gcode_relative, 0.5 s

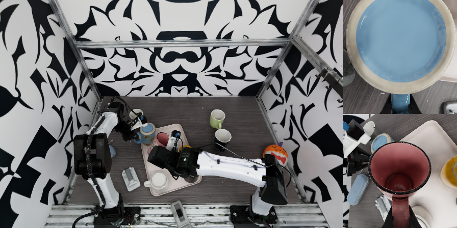R 214 98 197, 63 28 -73, -8 -91 -42, 17. L 366 254 89, 11 -39 -91, -91 -41 7, 17. Camera -119 64 893, 62 -1 -78, -1 -100 0

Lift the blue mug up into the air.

T1 G91 G1 X0.0 Y0.0 Z0.0 A0.0 B0.0 C0.0 S0.0
T2 G91 G1 X13.7 Y-61.1 Z64.8 A-14.2 B14.6 C14.6 S0.0
